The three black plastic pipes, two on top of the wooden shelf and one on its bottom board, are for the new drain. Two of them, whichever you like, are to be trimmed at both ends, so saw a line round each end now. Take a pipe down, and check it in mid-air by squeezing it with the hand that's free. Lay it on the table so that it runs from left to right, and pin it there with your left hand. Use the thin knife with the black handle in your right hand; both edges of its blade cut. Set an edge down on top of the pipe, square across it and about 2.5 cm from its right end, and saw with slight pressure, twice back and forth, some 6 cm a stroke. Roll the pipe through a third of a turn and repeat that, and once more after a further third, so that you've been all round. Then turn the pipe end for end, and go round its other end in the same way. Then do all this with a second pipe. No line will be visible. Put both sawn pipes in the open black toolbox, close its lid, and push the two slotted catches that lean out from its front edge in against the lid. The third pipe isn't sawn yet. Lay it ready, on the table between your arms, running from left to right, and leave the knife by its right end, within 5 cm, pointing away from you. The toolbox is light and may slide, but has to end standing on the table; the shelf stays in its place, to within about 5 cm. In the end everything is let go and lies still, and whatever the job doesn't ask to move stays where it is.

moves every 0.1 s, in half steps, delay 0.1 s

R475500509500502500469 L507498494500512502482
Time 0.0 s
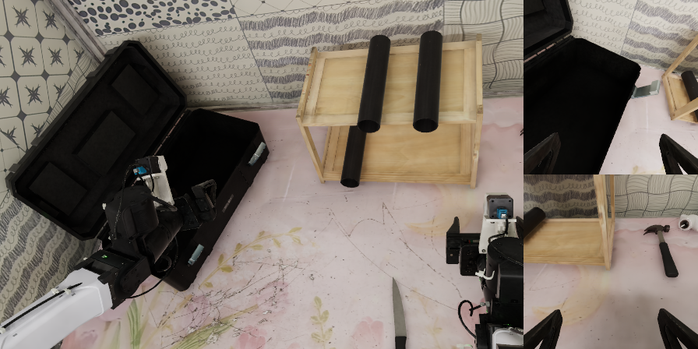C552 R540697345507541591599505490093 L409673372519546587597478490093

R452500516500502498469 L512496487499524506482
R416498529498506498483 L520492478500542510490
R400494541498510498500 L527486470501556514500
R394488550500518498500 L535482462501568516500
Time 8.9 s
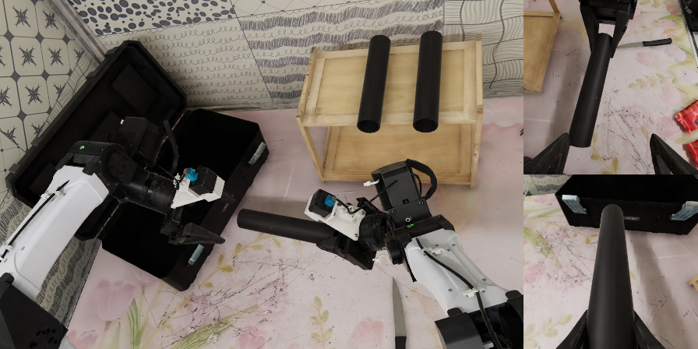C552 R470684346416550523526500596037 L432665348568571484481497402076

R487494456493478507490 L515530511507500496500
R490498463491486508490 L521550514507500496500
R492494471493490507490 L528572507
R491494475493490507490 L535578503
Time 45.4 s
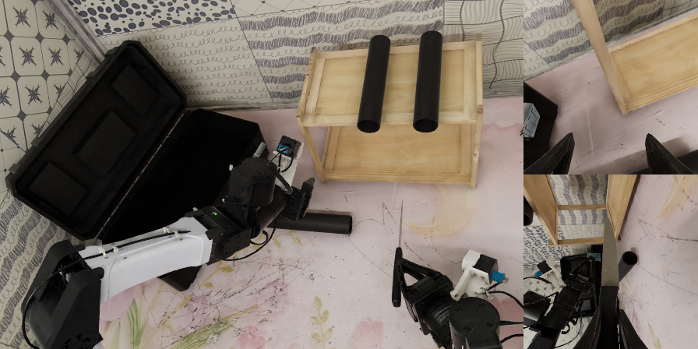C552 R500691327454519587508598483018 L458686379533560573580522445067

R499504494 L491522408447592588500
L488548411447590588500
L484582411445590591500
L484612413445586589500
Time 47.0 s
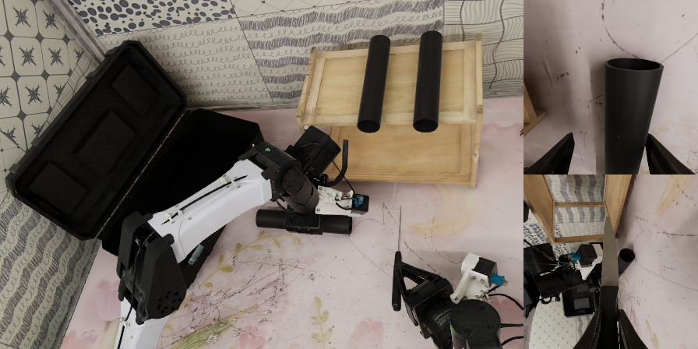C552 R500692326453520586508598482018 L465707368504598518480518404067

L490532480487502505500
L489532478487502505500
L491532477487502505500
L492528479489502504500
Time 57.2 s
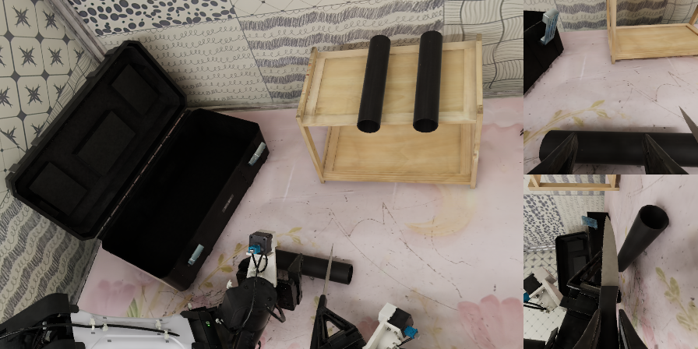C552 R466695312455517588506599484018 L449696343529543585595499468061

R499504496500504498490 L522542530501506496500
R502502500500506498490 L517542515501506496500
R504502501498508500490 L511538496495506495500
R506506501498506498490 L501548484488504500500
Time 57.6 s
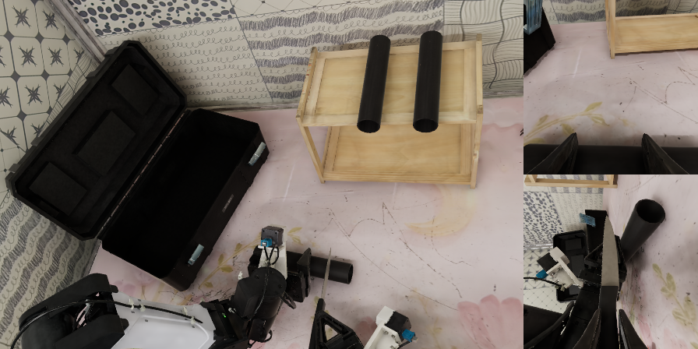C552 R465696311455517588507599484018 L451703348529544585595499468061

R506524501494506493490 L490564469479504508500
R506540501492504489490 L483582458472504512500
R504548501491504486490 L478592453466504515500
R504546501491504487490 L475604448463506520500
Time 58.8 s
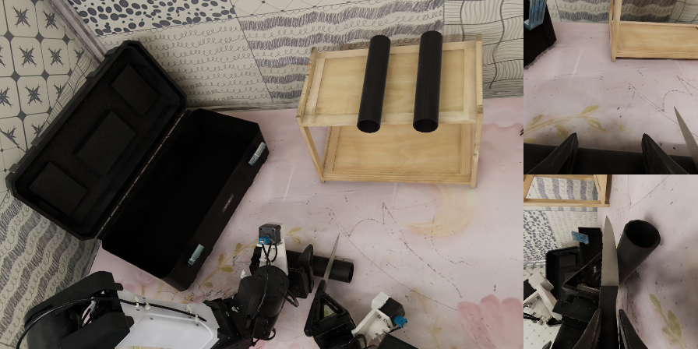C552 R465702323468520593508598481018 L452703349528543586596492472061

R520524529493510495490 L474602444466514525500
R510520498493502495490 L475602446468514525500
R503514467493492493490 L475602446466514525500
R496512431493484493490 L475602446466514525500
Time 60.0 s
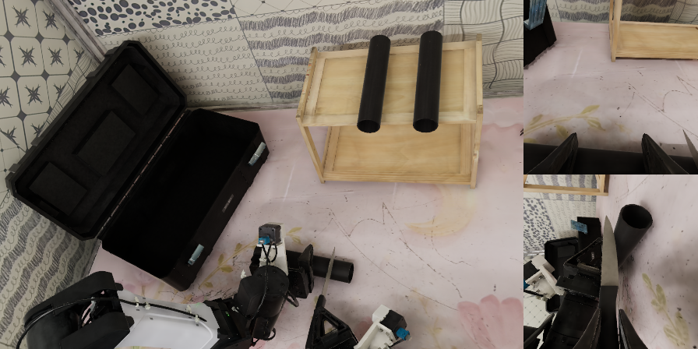C552 R464701316462521590510598482018 L452703349528543586596492472061

R520524559495516497490 L475602446466514525500
R519524541493512495490 L475602446466514525500
R516524529493510495490 L474602444466514525500
R505518497493500495490 L474602444468514525500
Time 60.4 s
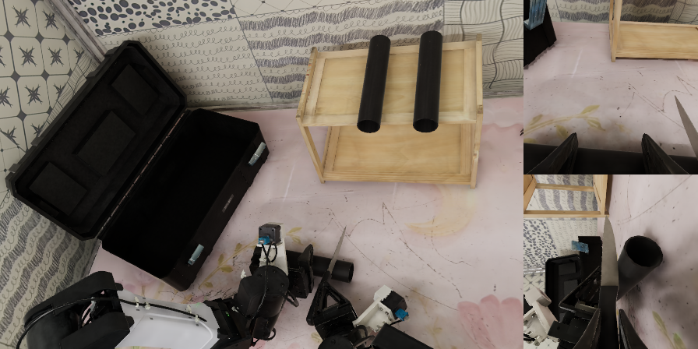C552 R466702326471520594508598481018 L452703349528543586596492472061

R499514465493492495490 L475602446466514525500
R498512431493482493490 L475602446466514525500
R498510409493476493490 L475602446468514525500
R499512427493480493490 L474604444466514525500
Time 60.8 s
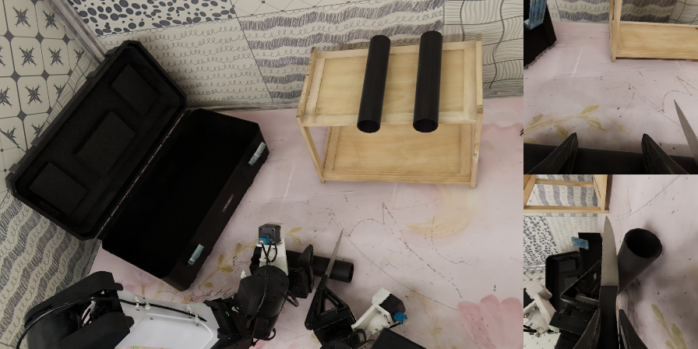C552 R465702322468520593508598481018 L452703349528543586596492472061

R503516442492484491490 L475602446466514525500
R507516452492488491490 L475602446466514525500
R510490459498490500490 L475602446466514525500
R512462471502492510490 L475604446466514525500
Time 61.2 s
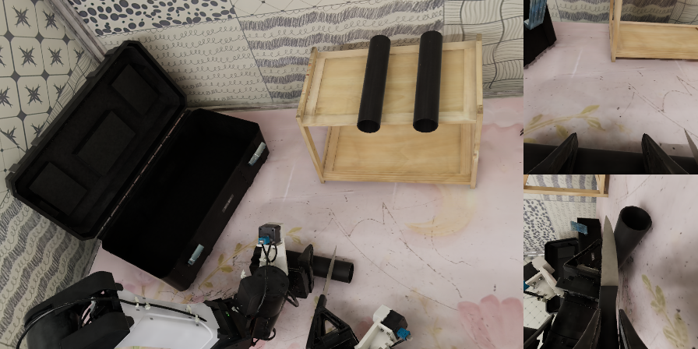C552 R465701313461521589511598482018 L452703349528543586596492472061

R512464487504498509490 L479602457468514525500
R507476494502498508490 L484602471470514524500
R508502500 L490602490472514524500
R511510506 L495604505472516524500
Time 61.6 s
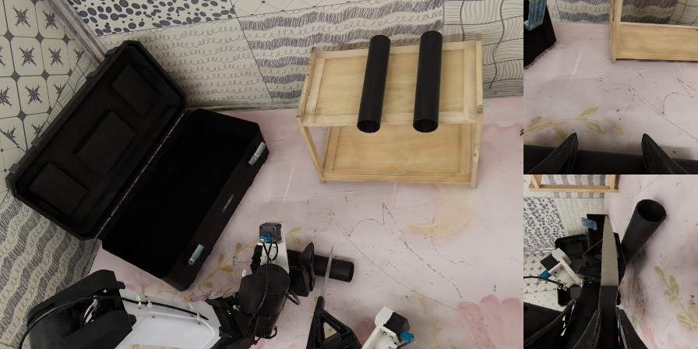C552 R465695311458516589506599485018 L452703351528542586596492473061

R513508514 L501604514472518524500
R515508522497500496490 L502604520472518524500
R513508524 L500604518474516524500
R509508527 L498606519474514524500
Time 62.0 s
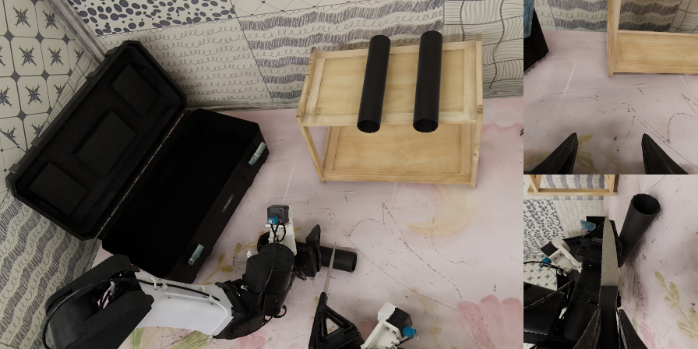C552 R466696314459517589505599484018 L456703360529540587596492472061

R508508527499498494490 L494606509474514524500
R508506527499498494490 L490608502474514524500
R505506524499498494490 L485596489476512523500
R504506520499496494490 L484582483480510520500
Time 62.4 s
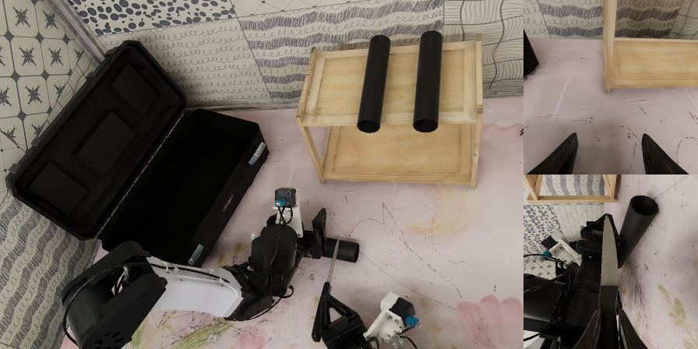C552 R468696318460517590505599484018 L460703368531538587595493470061

R502510512497496495490 L485560485487508517500
R501510506497496495490 L487536495495506513500
R500510502497496495490 L489514498498506513500
R500508502 L491492504502504508500
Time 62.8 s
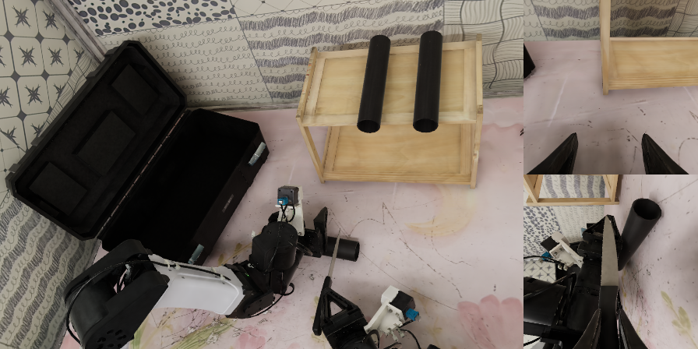C552 R468696320459517590505598483018 L460703369532538587594495467061

R502506502 L490478500501502506500
R502506502 L489462496
R502504502 L483458477
L480456461500502502500
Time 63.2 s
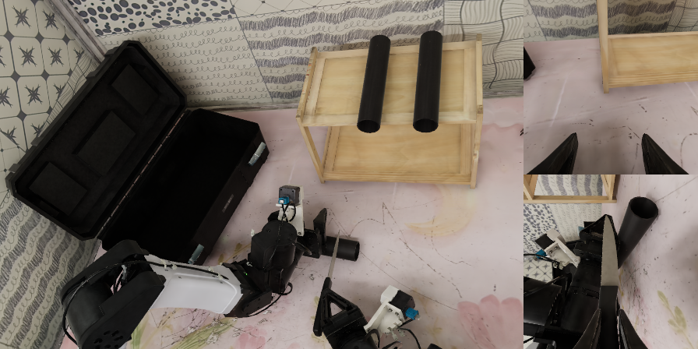C552 R468697320459519589507598482018 L460702369532540586594498466061

L473484448496500503500
L471514439495500505500
L476540450493498506500
R500496500 L476548464493496504500
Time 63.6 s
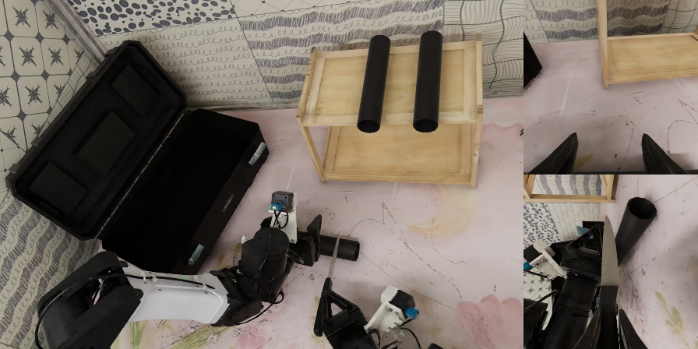C552 R468697320458520589508598482018 L457700362533542585593499464061

R500496500 L481544475492494502500
R500496500 L480552473488494502500
R500496500 L483546477489496504500
L480558469483498508500
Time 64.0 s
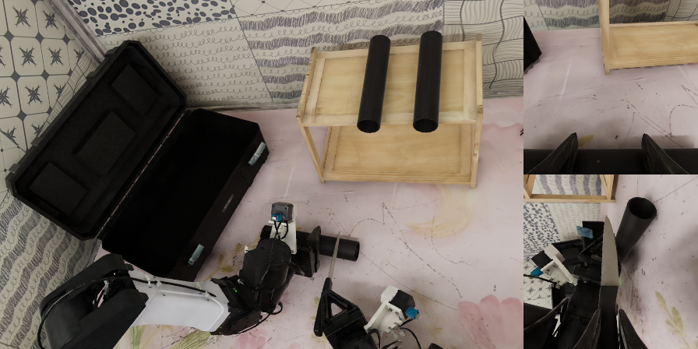C552 R468697320458520589508598482018 L456703359532544584594497466061

L478568464480500510500
L476574460476500513500
L473580457475502515500
L473584457475504517500
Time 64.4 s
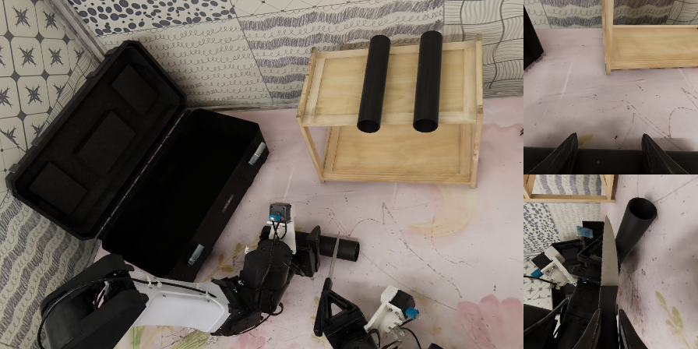C552 R468697320458520589508598482018 L456703359531543585595494468061

L472588453473504520500
L471594449469504520500
L471600447468506523500
L468604445466506523500
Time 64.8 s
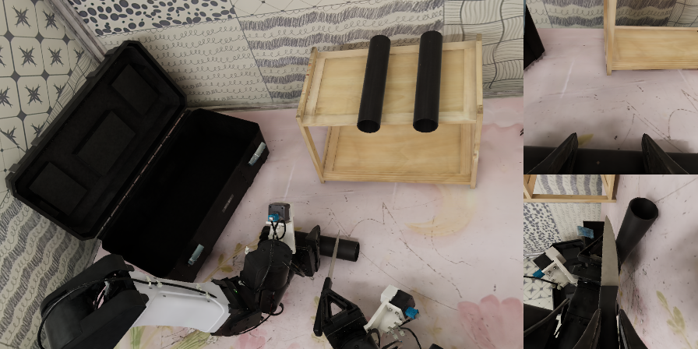C552 R468697320458519589508598482018 L456703359531543585595493469061

L470604443466508523500
L470604443466508525500
L470604443466508525500
L470604443466508525500
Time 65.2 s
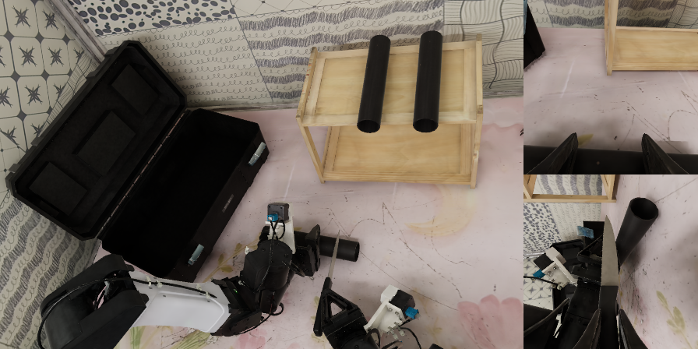C552 R468697320458519589508598482018 L456703359531543585595492470061

L470604443466508525500
L470604443467508527500
L470604443467510527500
L470604443467510527500
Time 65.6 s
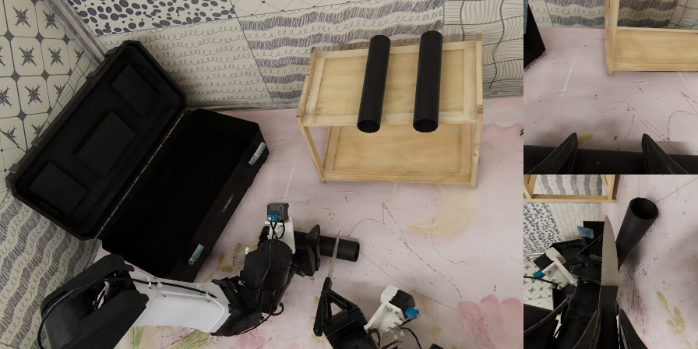C552 R468697320458519589508598482018 L456703359531543585595491470061

L470604443467510527500
R505514505497502496490 L470604443467510527500
R508528509494504493490 L470604443467510527500
R506540509492504491490 L470604443467510527500
R504550507489502488490 L470604443467510527500
R503540504492500491490 L470604443467510527500
R502524502495500495490 L470604443467510527500
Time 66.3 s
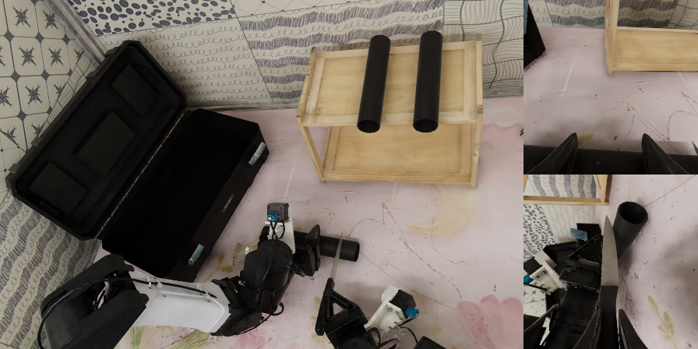C552 R469700321460523589510597480018 L456703359531543585595491470061

R505522525495506497490 L470604443467510527500
R508522549497512496490 L470604443467510527500
R513526573498516498490 L470604443467510527500
R518530580498518498490 L470604443467510527500
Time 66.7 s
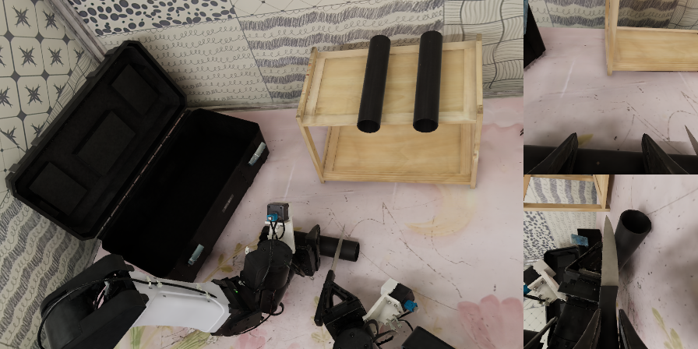C552 R469701327464522591509598480018 L456703359531543585595491470061

R515530554497514496490 L470604443467510527500
R512526538497508496490 L470604443467510527500
R510524531495506497490 L470604443467510527500
R502520498495500497490 L470604443467510527500
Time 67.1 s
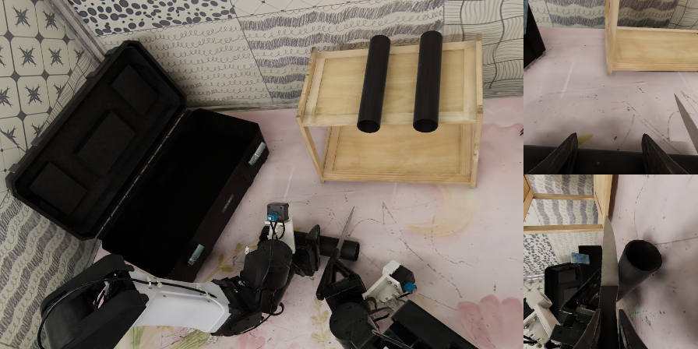C552 R472702336471521593507598480018 L456703359531543585595491470061

R491516465495492495490 L470604443467510527500
R485518427493484493490 L470604443467510527500
R483508407493478495490 L470604443467510527500
R489510427493482495490 L470604443467510527500
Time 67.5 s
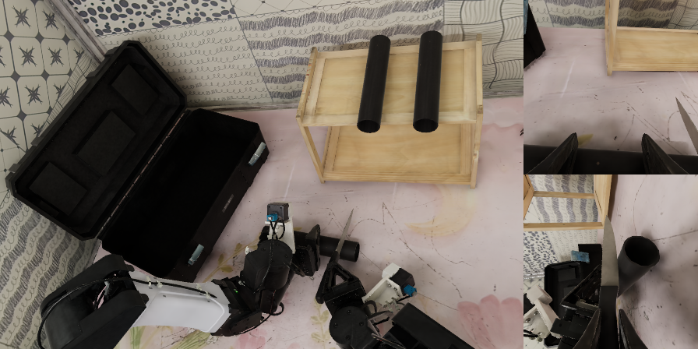C552 R471702332469521593508598480018 L456703359531543585595491470061

R494516442493486495490 L470604443467510527500
R495518454493488495490 L470604443467510527500
R499518486493496497490 L470604443467510527500
R502520522495504497490 L470604443467510527500
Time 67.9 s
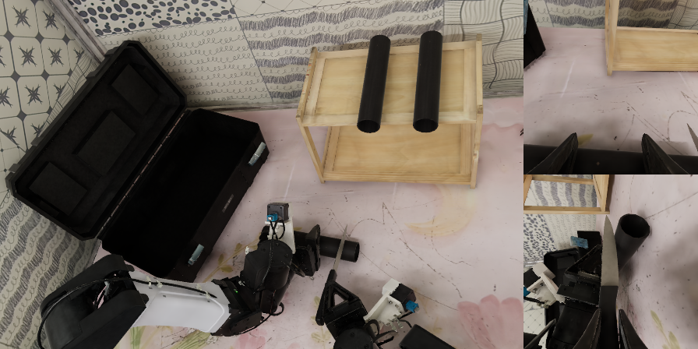C552 R470701325464522591510598480018 L456703359530543585595491470061

R510524557496512499490 L470604443467510527500
R516530578496516499490 L470604443467510527500
R515532556495512497490 L470604443467510527500
R512532538493506497490 L470604443467510527500
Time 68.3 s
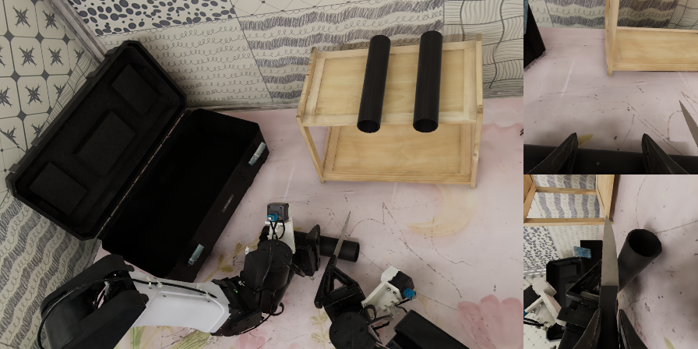C552 R471701334470521593507598481018 L456703359530543585595491470061

R508532527493504497490 L470604443467510527500
R495526495493496497490 L470604443467510527500
R486522462493488495490 L470604443467510527500
R483518426491482496490 L470604443467510527500
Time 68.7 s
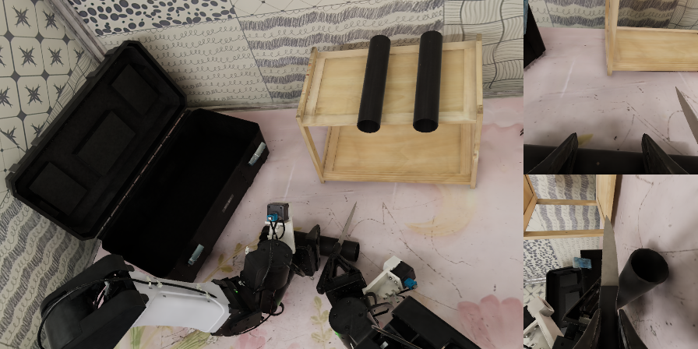C552 R472702338473521594507598480018 L456703359530543585595491470061

R479508406493476495490 L470604443467510527500
R485510426493480495490 L470604443467510527500
R492514442493484495490 L470604443467510527500
R494518452493488495490 L470604443467510527500
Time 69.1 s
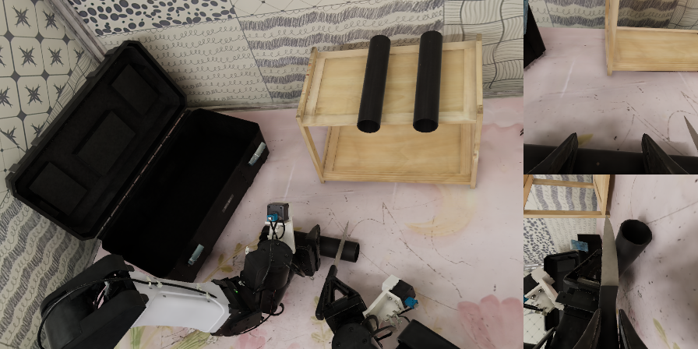C552 R470701327466522591510598480018 L456703359530543585595491470061

R496490460498488502490 L470604443467510527500
R498464468506490509490 L470604443467510527500
R501468484506494507490 L475604456469510527500
R500486488501496504490 L478604472471510526500
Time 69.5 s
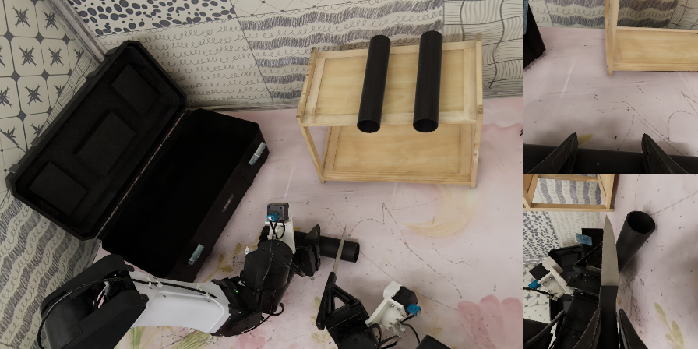C552 R470697323462519591508598483018 L456703359530543585595491470061

R499508494 L486604493472510524500
R500516500495496497490 L492604512474510524500
R504514509496496499490 L498604521474512524500
R504512518496496499490 L499606525474512524500
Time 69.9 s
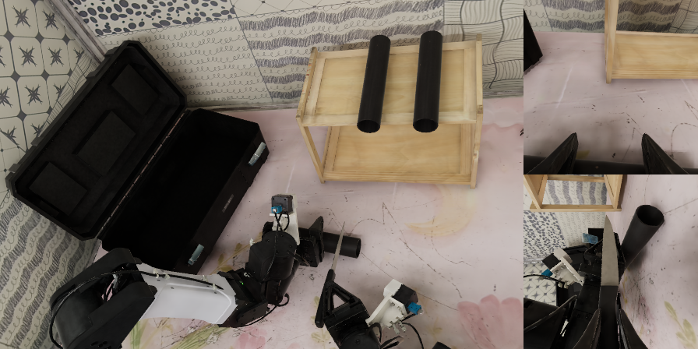C552 R470695323462517591507598484018 L458703365530541586595492471061

R503512516496496499490 L491606504472512524500
R497514515495494497490 L487608498472512524500
R494518511495492497490 L484608493472510524500
R497518513495494495490 L485608499474508524500
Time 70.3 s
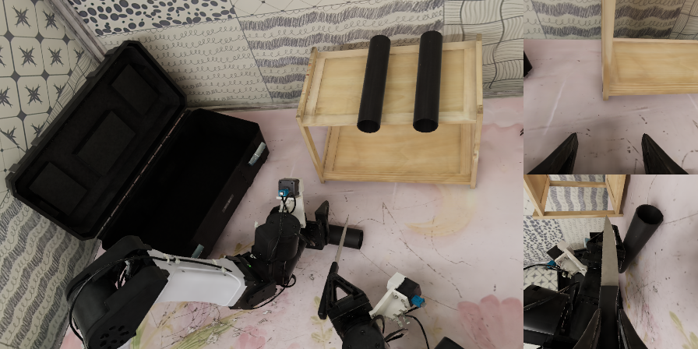C552 R472694326463517591505599484018 L461703373531540586595492469061

R496520511495494495490 L482610491472508524500
R496520509495494495490 L481610486472508524500
R496522511495494495490 L478610482472508522500
R496522511495494495490 L478610482472506522500
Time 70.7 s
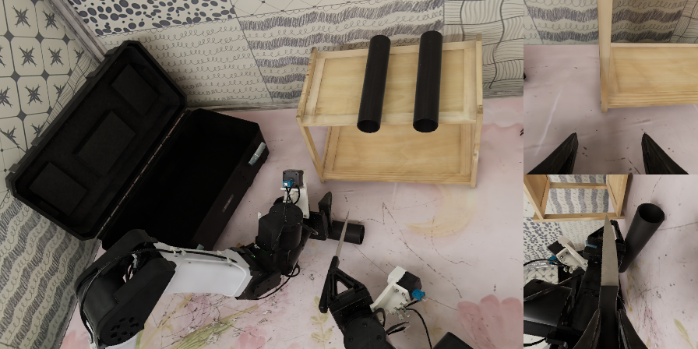C552 R473694328463516591505599484018 L463703377531539587595493469061

R496522511494494493490 L478610482472506522500
R495520507497494495490 L477610478472506522500
R496520509497494495490 L474610473472506522500
R498520511495494495490 L473610469471506520500
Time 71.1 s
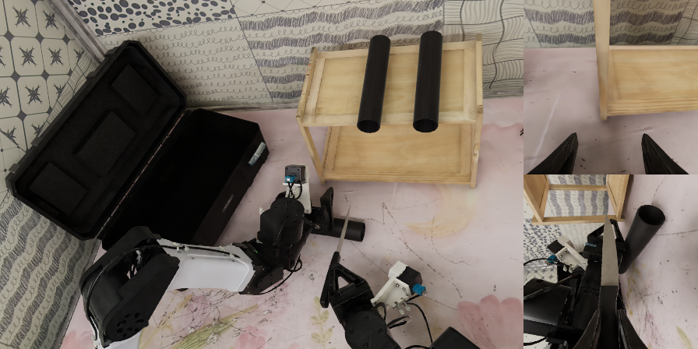C552 R473694330463517591505599484018 L464703380532538587595494468061

R496516509497494496490 L473608467469506520500
R495514505497494496490 L473608467469506520500
R492518500497494495490 L473608467471504520500
R492518500497494495490 L471608467471504520500
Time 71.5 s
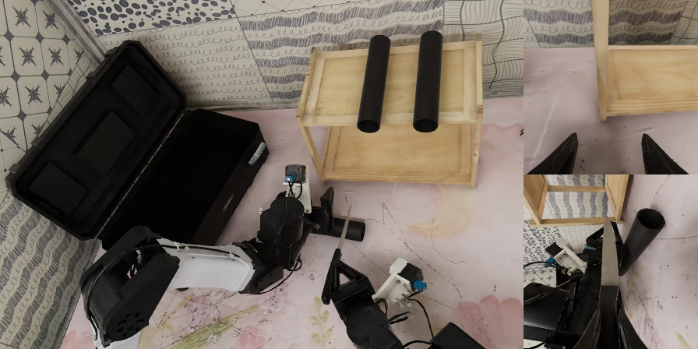C552 R474694332463517591505598483018 L464703380532538587594494468061

R494516499497494495490 L471608467471504520500
R494518499497494496490 L471608467471504520500
R496514499497496496490 L471608467471504520500
R496508499 L471608467471504520500
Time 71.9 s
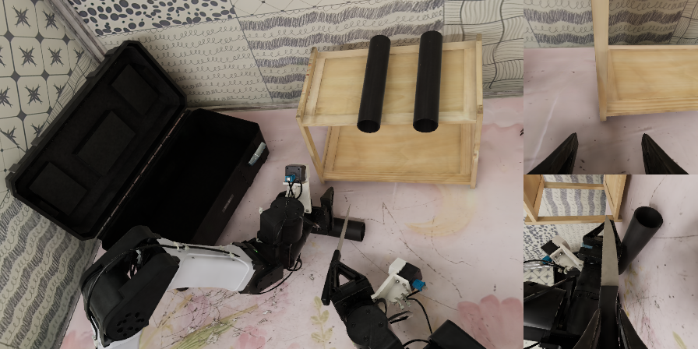C552 R473696332462519590507598482018 L464703380532538587594494468061

L471608467471504520500
L471608467471504520500
L471608467471504520500
L471608467471504520500
R498514498498500498490 L471608467471504520500
R498528498493500495490 L471608467471504520500
R498540500491500494490 L471608467471504520500
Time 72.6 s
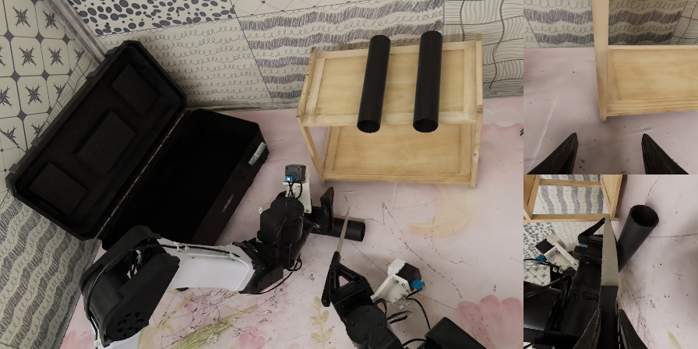C552 R473698332461521590509598481018 L464703380532538586594494468061

R498540500491502494490 L471608467471504520500
R498528500493502495490 L471608467471504520500
R502522498493500497490 L471608467471504520500
R506522519493506497490 L471608467471504520500
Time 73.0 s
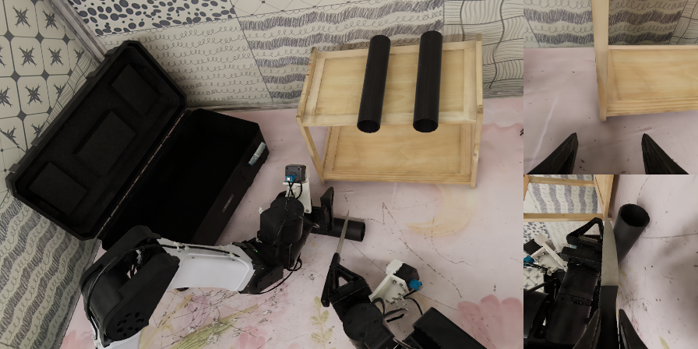C552 R472701333462522590510597480018 L464703380532538586594494467061

R511524543496510499490 L471608467471504520500
R516528568496514499490 L471608467471504520500
R527530580496518501490 L471608467471504520500
R528530566496516499490 L471608467471504520500
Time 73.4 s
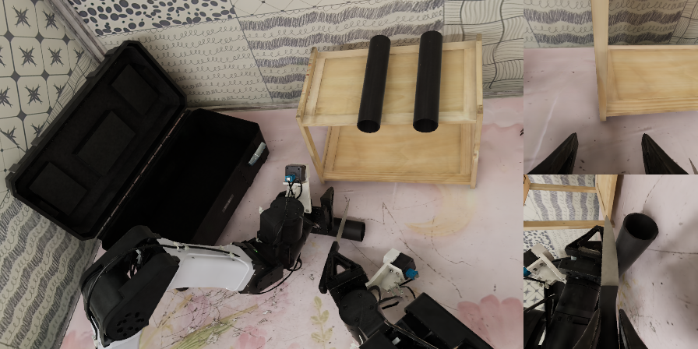C552 R473701341466521592509598481018 L464703380532538586594494467061

R522528547496512499490 L471608467471504520500
R505520497494502499490 L471608467471504520500
R494514460491494498490 L471608467471504520500
R489510425491488496490 L471608467471504520500
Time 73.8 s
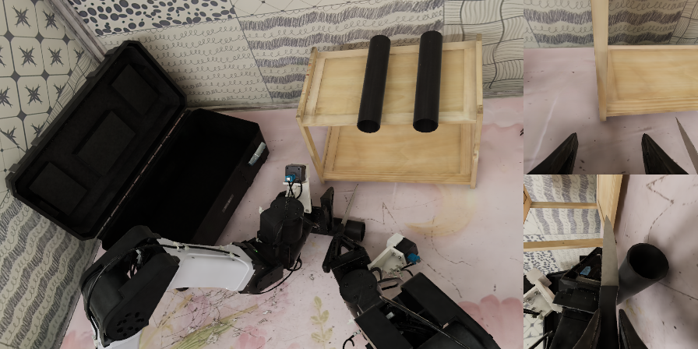C552 R475703348471520593507598481018 L464703380532538586594494467061

R484508401489484496490 L471608467471504520500
R485510407489484496490 L471608467471504520500
R493514426489488496490 L471608467471504520500
R504518481491500498490 L471608467471504520500
